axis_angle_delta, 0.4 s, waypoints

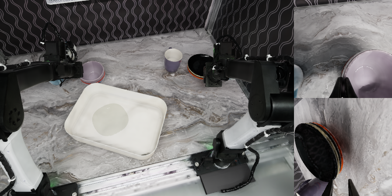R 343 -389 65, 53 -13 -84, -82 19 -54, 24. L 498 170 81, 61 -24 -75, -25 -96 10, 8. Camera -128 1 723, 54 -13 -84, -23 -97 0

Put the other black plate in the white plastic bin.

right position: 0.9 -0.5 -1.5; rotation: 0.58 -0.30 -0.76 0.9; gripper: 2.5
left position: 0.0 0.0 0.0; rotation: -0.34 -0.90 -0.27 0.1; gripper: 0.0
